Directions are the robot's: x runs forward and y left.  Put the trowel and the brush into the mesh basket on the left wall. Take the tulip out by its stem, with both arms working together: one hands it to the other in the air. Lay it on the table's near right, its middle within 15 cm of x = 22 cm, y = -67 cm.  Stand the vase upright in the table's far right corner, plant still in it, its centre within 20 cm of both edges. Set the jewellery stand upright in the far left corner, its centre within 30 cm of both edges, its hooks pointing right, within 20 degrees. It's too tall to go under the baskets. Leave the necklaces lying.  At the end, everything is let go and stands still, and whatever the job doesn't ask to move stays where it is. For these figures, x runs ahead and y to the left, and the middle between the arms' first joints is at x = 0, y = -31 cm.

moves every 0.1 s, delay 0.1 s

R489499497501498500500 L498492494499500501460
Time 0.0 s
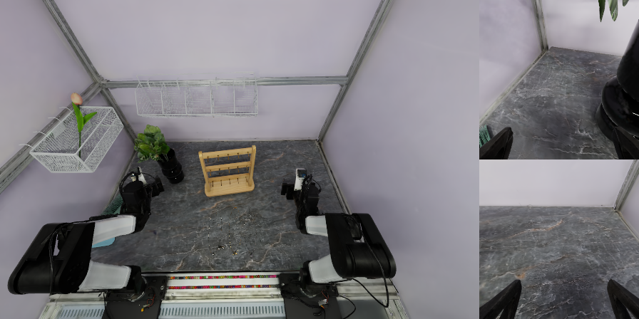C550 R563673363503532595600496498094 L392669361464534587593505536093

R477497495501496500500 L497484489499501502460
R456495489503492500500 L494469478498502503460
R443490485505490500500 L491459470497502505478
R432486481506488500500 L491451463494503507486
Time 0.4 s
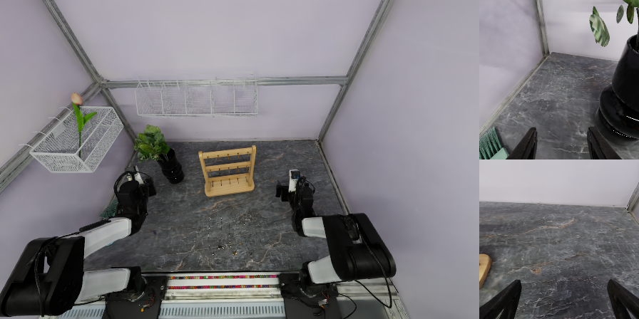C550 R556674362497533594600496504094 L391663359464532588593505536046

R427482480507488501500 L494449461490505509500
R425480480508488502500 L499439469489507509500
R425482480508489502500 L504432476488509509500
R426483482507491503500 L508431487487510507500
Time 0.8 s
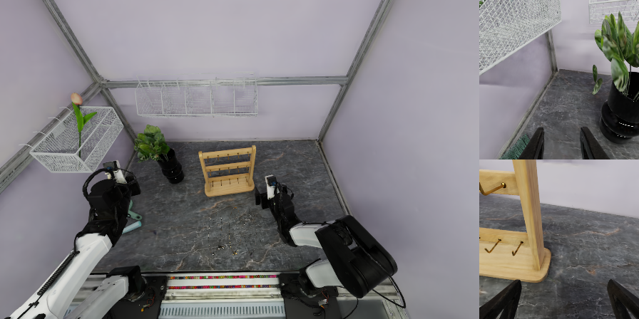C550 R525671353475529593596494527094 L388636349464525590593512534032

R424483486507492503500 L509434493486511506500
R422482489507494504500 L505436503487510504500
R422483490507495504500 L502438510487509502500
R421486490506496505500 L491450516488505500500
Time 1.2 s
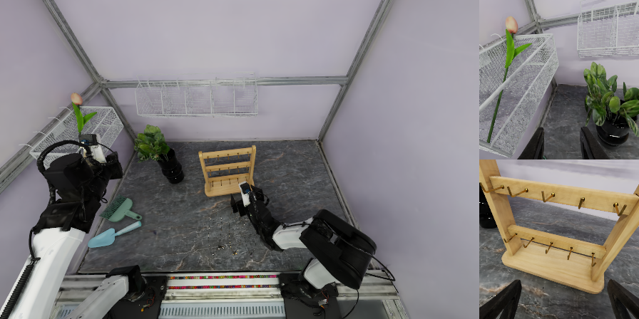C550 R497668346460524588590492543094 L390606350470526592595518525032

R421488491506496505500 L482459517489503498500
R419490494506497506500 L462476519488499494500
R419492496506497507500 L448484523488497490500
R418494503505497508500 L437497525489496487500
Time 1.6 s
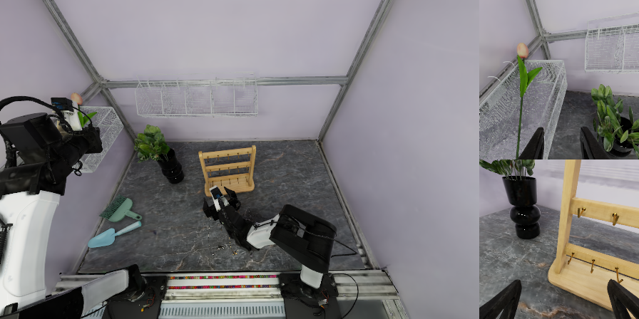C550 R469666342451518585586492551094 L380589358470532590595517526032

R418496509505497508500 L435507525490497484500
R422497523505496509500 L445516519491499484500
R427501534505494508500 L455516516493500485500
R445504544504491506500 L473515510495501488500
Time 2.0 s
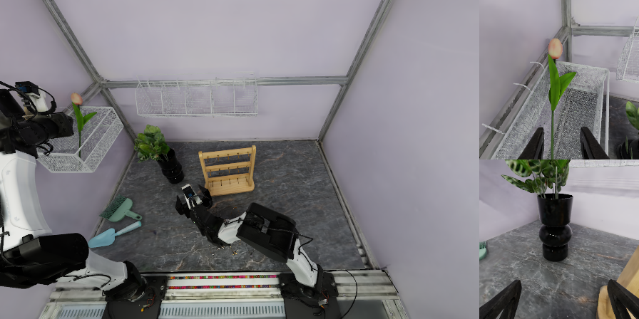C550 R441665345445508583583497555094 L355589367467543584594509533032

R459507550504489504500 L483510506497502491500
R480508553502490501500 L494506501499502494500
R489508549502490500500 L499501499500502496500
R488508531500491498500 L502499498500501497500
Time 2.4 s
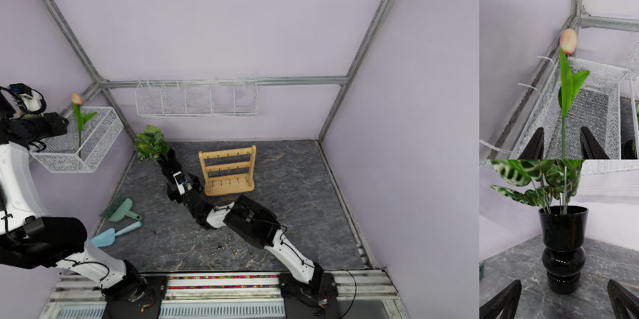C550 R430665362440501580580501560094 L348593370471548583595503532032

R483508517500492498500 L502499498
R484509506500494497500 L501499498
R486511498499495497500
R492512497499497497500
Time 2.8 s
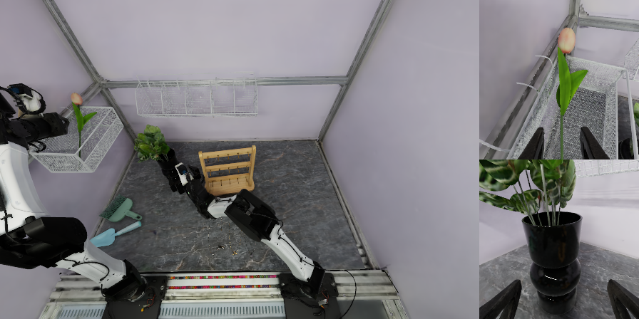C550 R428664370436499577577501564094 L349593369472549583595502531032

R494511498499498497500
R494510498
R494510498 L499502500
R495508498 L499502501
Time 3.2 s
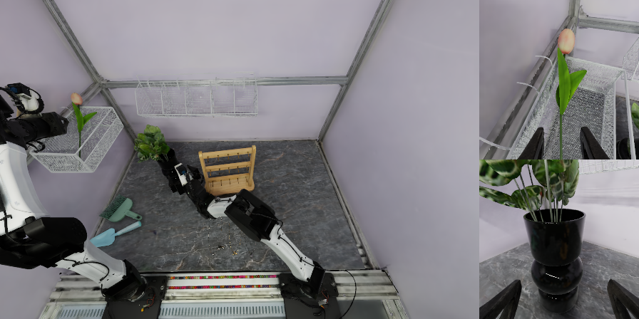C550 R428666370436501577577500564094 L349593369472549583595500531032

R496505498
R497501499
R499498500
R500498500
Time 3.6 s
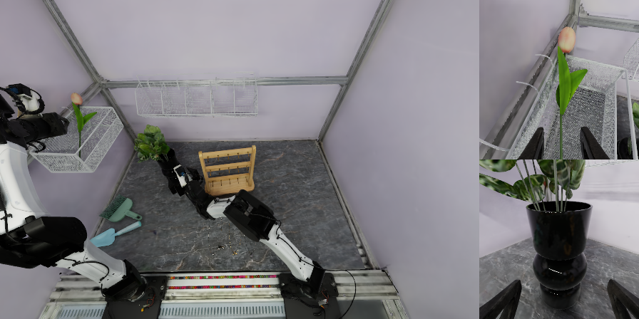C550 R426668370435502576576499565094 L349593369473549583595500531032

hold
hold
R494500505 L500503500498500499500
R486501510501499501500 L500507502495500499500
R479501518 L499516503490501497500
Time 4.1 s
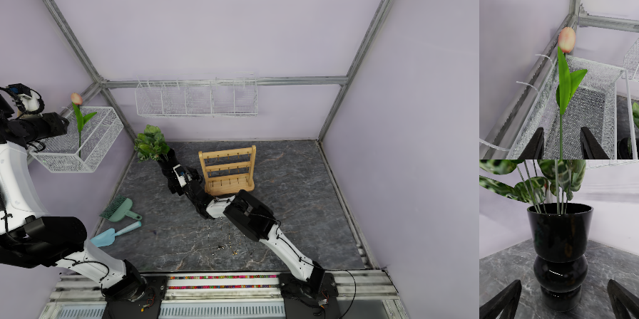C550 R425667370435501576576500565094 L349593369473549583595500531032

R476505523 L500527504485501496500
R480507524 L501539505480501495500
R485508522498500497500 L503548504476502494500
R491510519497501497500 L503549505477501496500
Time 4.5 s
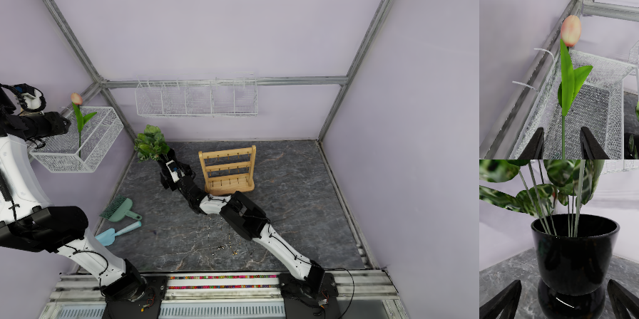C550 R416665375433497574574500567094 L346597372475558578595499531032

R494510518497501497500 L503549505478500498500
R495510516497501497500 L503543500482500499500
R494510513498500497500 L502530499487500501500
R494510512498500497500 L501520496492500502500
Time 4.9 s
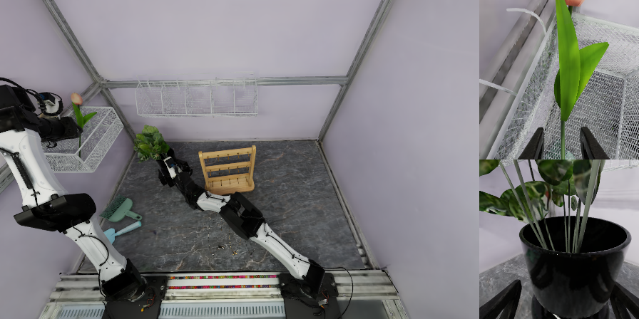C550 R413666380434498575575500566094 L346609376477570568595501531032

R494510511498499497500 L501514497495500502500
R495510510498499497500 L501510497498500503500
R495509509498499497500 L501494500504501506500
R496509508498499498500 L502487499505501507500
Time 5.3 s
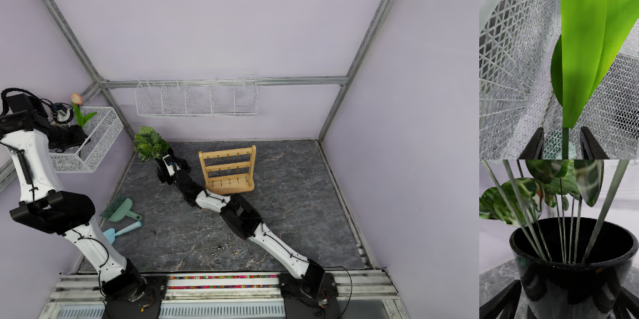C550 R411666383434498575575500566094 L346621375481579559595500531032

R497509507498499498500 L501484500506501507500
R499509505498499498500 L501485500505501506500
R500509503498499498500 L502488499503501505500
R501509503498500498500 L502488498503501505500
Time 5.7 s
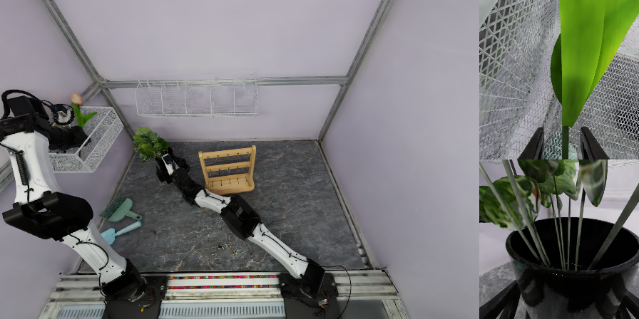C550 R410666385434498575575500566094 L346621375479577561595501531032

R501508503498500498500 L503488498502501505500
R501508502 L503488497502501504500
R501507501 L503487497502501504500
R501505501 L503488497502501504500
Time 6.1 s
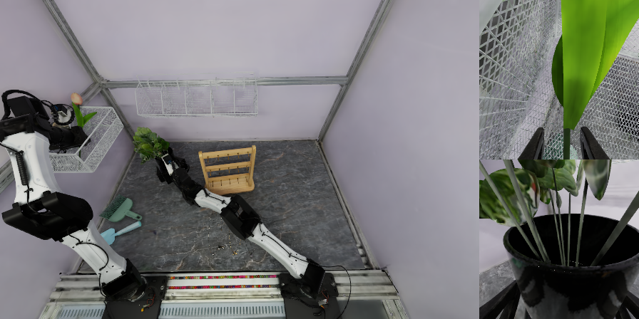C550 R409667385434500575575500566094 L346620375478576561595502531032

R501503501 L503491498502501503500
R501502501 L502496499
L501502501
R501497501 L500505502
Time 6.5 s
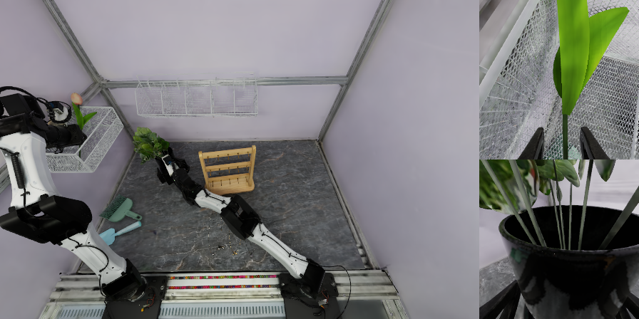C550 R409669385433502575575499567094 L346616374476573564595505531032

R501494501 L499506502
R501494501 L499506501
R501494501 L499506501
R501494501 L499506501
R501494501 L499504501
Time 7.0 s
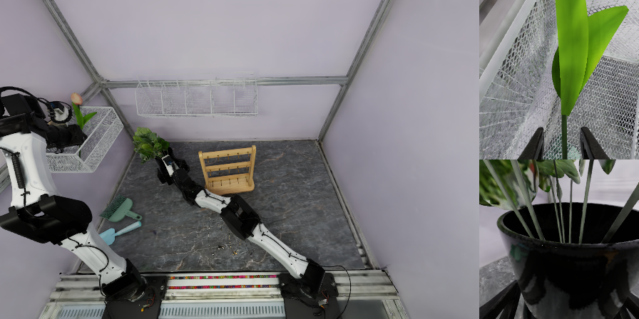C550 R409670385433502575575499567094 L346617374476574563595505531032

R501494501 L499503501
R501494501 L499503501
R501495501 L500503501
R501495501 L500503502
R501495501 L499503501
R501496501 L499502501
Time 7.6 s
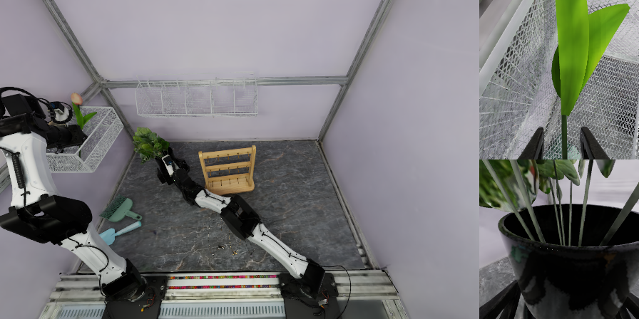C550 R409669385433502575575499567094 L347617374476574563595505531032

R501497501 L499502501
R500497501
R500497500
R500497500
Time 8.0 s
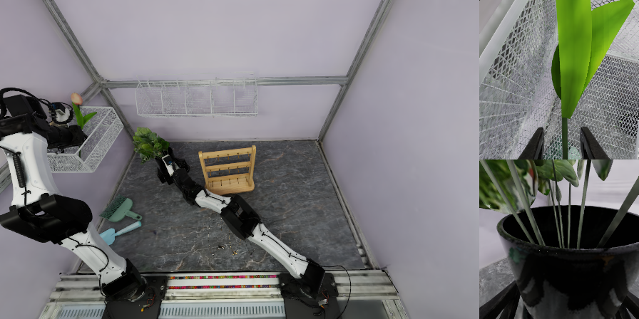C550 R409669385434501575575499566094 L346618374476574563595504531032

R500497500
R500497500500500500460 L500498500500500500468
R500497500500500500460 L500498500500500500468
R499497499500499500460 L500498500500500500487
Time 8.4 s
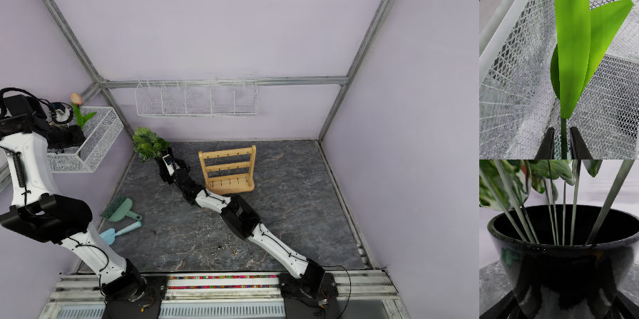C550 R410669385434501575575499566079 L346618375476574563595504531009

R498497498500499500460 L501500498
R498497498500499500460 L501500498
R499497499 L501500498
R499497499 L501500499
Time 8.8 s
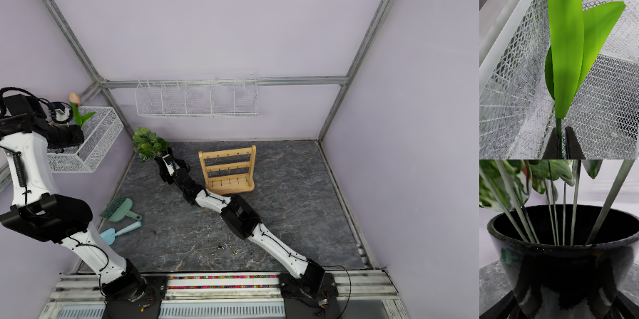C550 R410669385434501575575499566079 L346618375476574563595504531004

R499497499 L501499499
R499497499
R499497499
R499497499
R499497499
R500497499
R500497500
R500498500
R500498500
R500498499
R499498499
R500498499
R500498500
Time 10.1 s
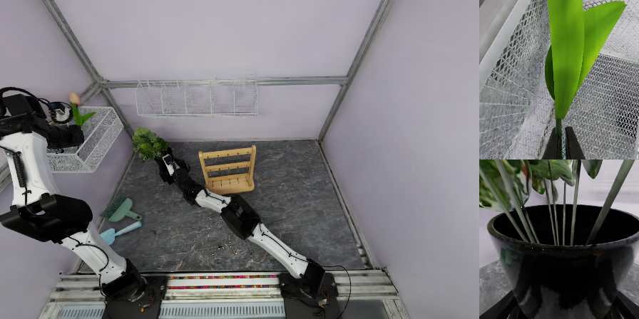C550 R410669385434502575575499566079 L346618375476574563595504531004

R500498500
R500498500
hold
R500498500
hold
hold
R500498500
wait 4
R501483499502500504490
R502467498505500506490
R503456496506500508490
R505446496508500510490
R507446495508501510490
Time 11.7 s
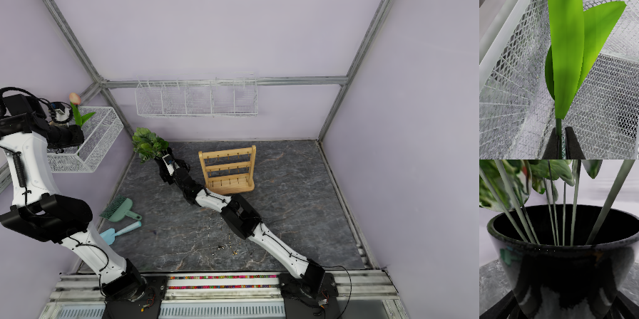C550 R410669385434504575575499566079 L346617375476574563595504531004

R508446493508501510490
R510449490508501510490
R512452489508501510490
R511465488506501508490
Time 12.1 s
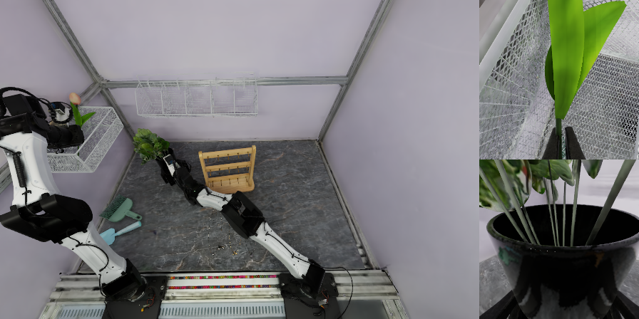C550 R413669383434508574575498567079 L346617375476574563595504531004

R509478488505501505490
R505477490506501506490
R503476491506501506490
R500476494506501506490
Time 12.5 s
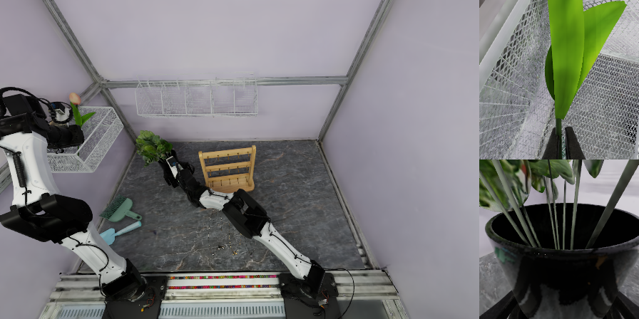C550 R417669380434510574574499567079 L346617375476574563595504531004

R499476495506501506490
R498476497506501506490
R497476497506501506490
R497476497506501506490
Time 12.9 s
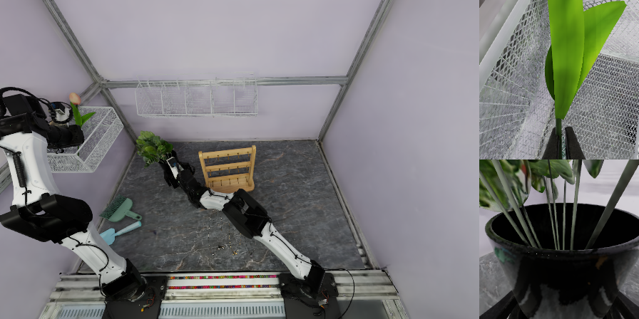C550 R418669379434510574574499567079 L346617375476574563595504531004

R497476497506501506490
R498476497506501506490
R498476498506501506490
R498476499506500506490
R499477501505500506490
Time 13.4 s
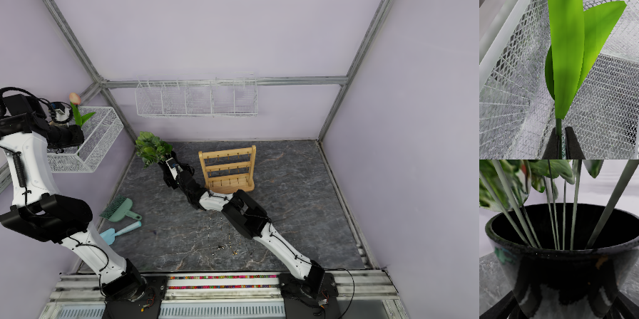C550 R417669378434510575575498566079 L346617375476574563595504531004

R501477503505501506490
R502478504505501506490
R502480504504501505490
R502483504503501504490
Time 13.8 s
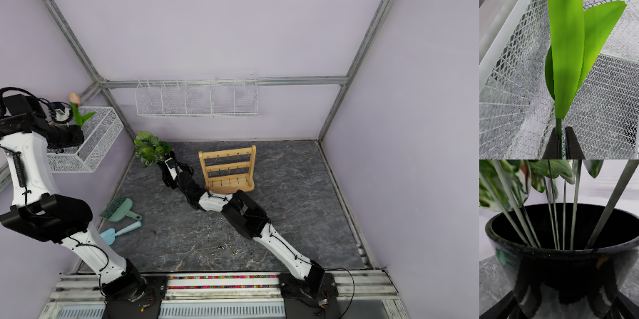C550 R416667377433506574574498567079 L346617375476574563595504531004

R502487503502501503490
R501490503
R501492502
R500493501
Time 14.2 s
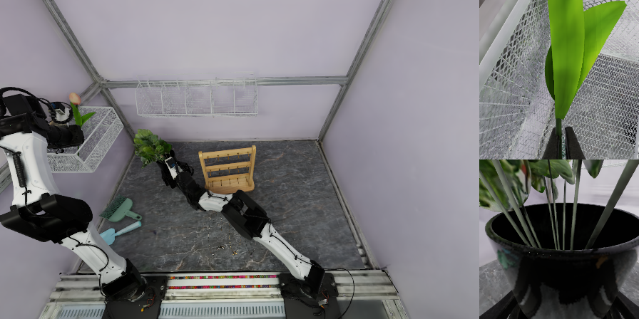C550 R416665377434504575575499566079 L346617375476574563595504531004

R500494501
R499495500
R500497501
hold
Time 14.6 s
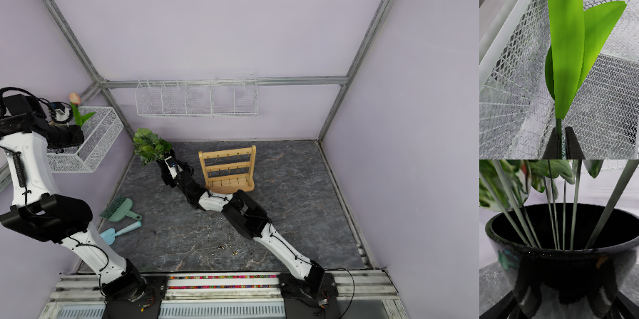C550 R416664377434503575575499566079 L346617375476574563595504531004

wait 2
R499494498
R499489496500502500490
R498481494
R499476493500504500490
R497468488499504499490
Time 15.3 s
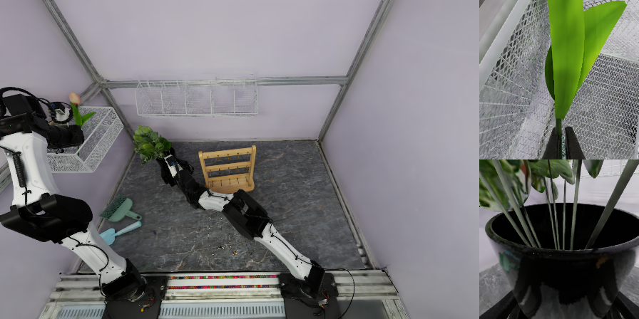C550 R417660378435502576576499565079 L346617375476574563595504531004

R495464485499504499490
R495452482498504498490
R497442483498504497490
R503433487498503497490
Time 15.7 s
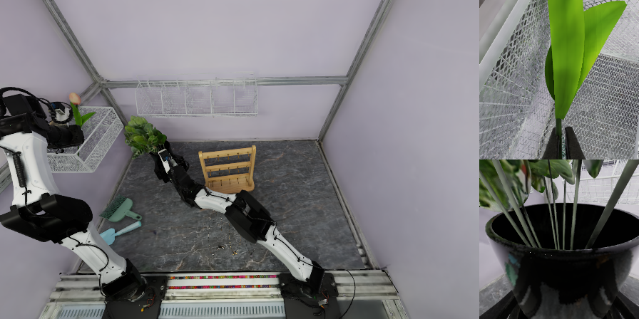C550 R416645374439499579579500561079 L346617375476574563595504531004

R508426491498502496490
R517427497497501495490
R523434501496499493490
R532446506495498492490
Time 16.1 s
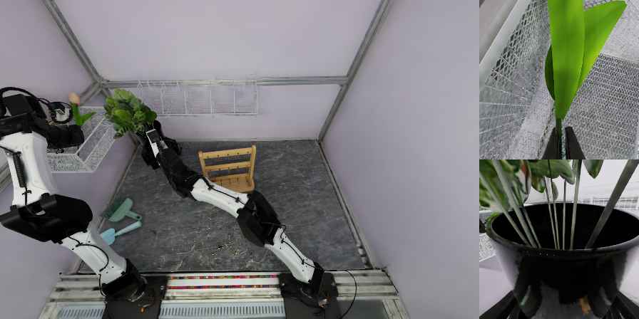C550 R418614371440494580580503560079 L346617375476574563595504531004

R539458512494497490490
R547471519494498489490
R551479522493498488490
R556489521493499489490
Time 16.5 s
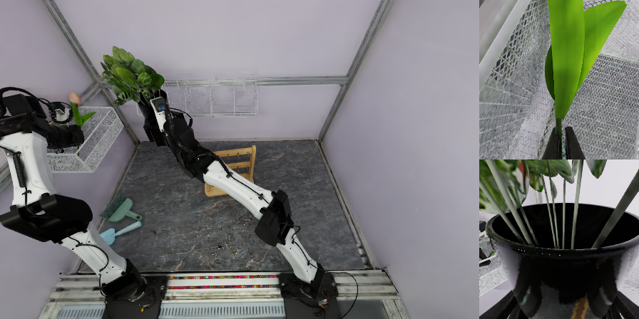C550 R434587374441491580580503560079 L346617375476574563595504531004

R558495519493500489490
R562504518493502491490
R564514519492503491490
R565527521492505491490
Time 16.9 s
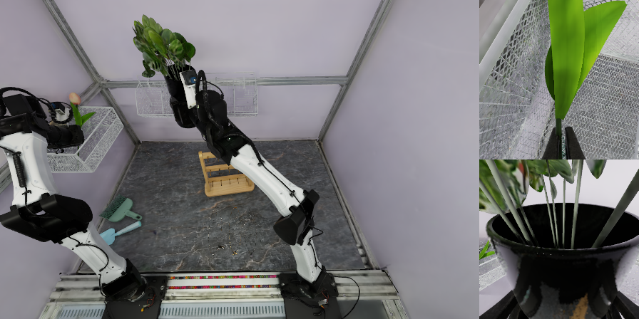C550 R459572379446492584584502555079 L346617375476574563595504531004

R564536525491506491490
R564544526491508492490
R563544527492508494490
R564545525493509495490
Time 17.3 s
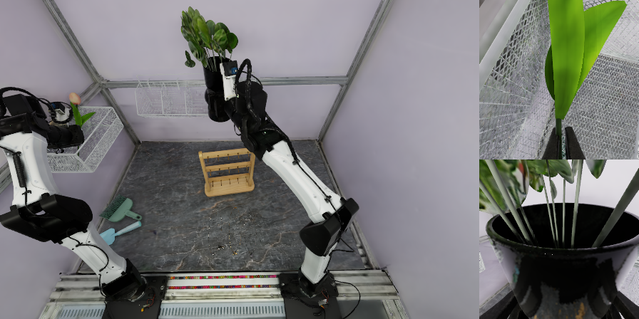C550 R487571384456495590590501544079 L346617375476574563595504531004

R566541524494509496490
R567541522496509497490
R567542522497509498490
R564551523497509499490
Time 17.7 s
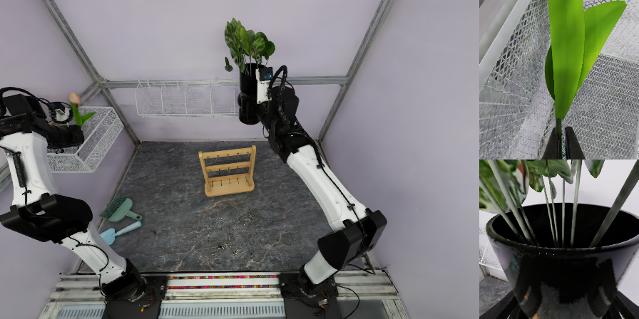C550 R513578389470499595595500530079 L346617375476574563595504531004

R560559525496508499490
R554571529496507499490
R550578532495506499490
R547583534496505499490
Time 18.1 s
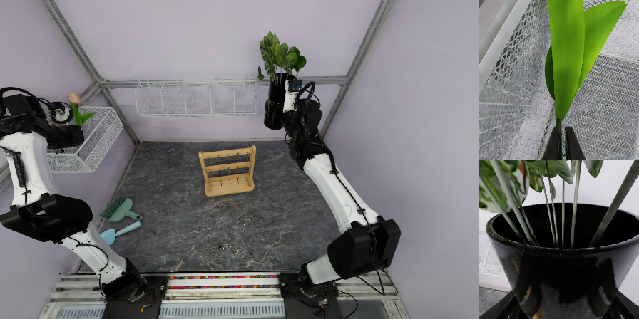C550 R538589393485499599599500515079 L346617375476574563595504531004

R545583534497505500490
R544586537498504500490
R544594539497504500490
R543603538495504500490
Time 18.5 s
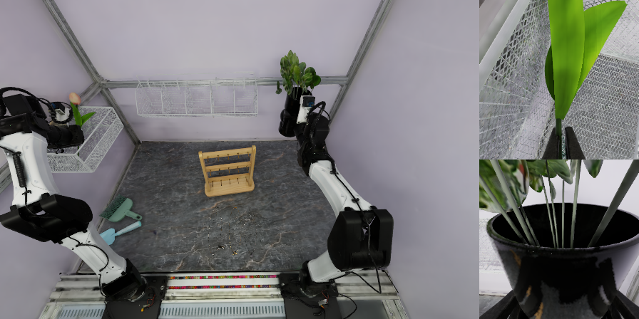C550 R555604399495497600600499505078 L346617375476574563595504531004

R544607535494504500490
R543606532494503501490
R542603529495503501490
R539599526496503501490
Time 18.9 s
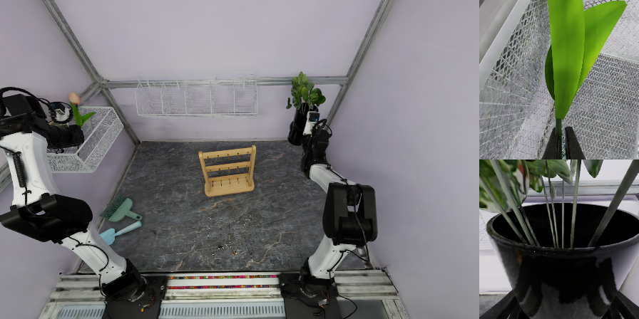C550 R572628409503499600600499497078 L346617375476574563595504531004

R535598524497502501490
R524591520497501501490
R515581517497499502490
R505565511498498502490
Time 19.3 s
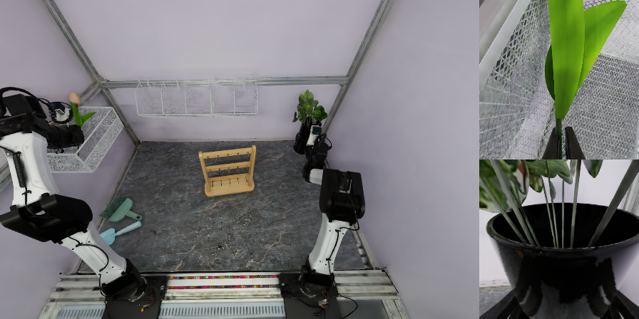C550 R584651415509501600600499491078 L346617375476574563595504531004

R499551507500497501490
R497542503500497501490
R497542502
R497541501497498502490
